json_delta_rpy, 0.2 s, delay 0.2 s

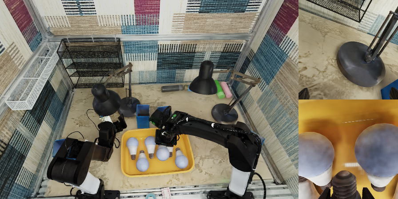R 233 6 85, 10 15 -98, -6 -99 -15, 37. L 373 266 101, 96 0 -28, 11 -93 36, 92. Camera -163 71 886, 65 0 -76, 1 -100 0

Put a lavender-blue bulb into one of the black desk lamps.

{"right": {"position": {"x": 14.1, "y": -5.2, "z": 6.2}, "rotation": {"roll": 4.1, "pitch": -1.5, "yaw": -3.3}, "grip": 0.16}, "left": {"position": {"x": -0.4, "y": -19.8, "z": 13.3}, "rotation": {"roll": -4.9, "pitch": -1.6, "yaw": -2.2}}}
